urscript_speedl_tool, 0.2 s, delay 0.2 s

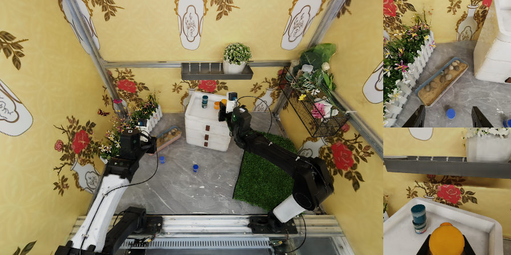R 155 531 603, -18 4 98, 98 1 18, 32. L -200 595 445, 12 48 87, 99 0 -14, 51. Camera 875, -1 76 65, 100 1 0

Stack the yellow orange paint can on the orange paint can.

speedl(in_tool([-0.013, 0.004, 0.112, 0.00, 0.00, 0.00]), a=5) # right
rq_move(255) # right
speedl(in_tool([0.000, 0.000, 0.000, 0.00, 0.00, 0.00]), a=5) # left
rq_move(113) # left
